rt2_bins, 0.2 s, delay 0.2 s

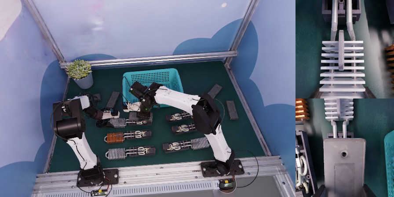R 283 78 96, 5 28 -96, 99 -13 1, 45. L 294 247 22, -4 -60 -80, -100 9 -2, 52. Camera -193 48 936, 57 -1 -82, -7 -100 -3

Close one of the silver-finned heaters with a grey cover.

0 128 128 128 128 128 128 171 128 128 128 128 128 128 153
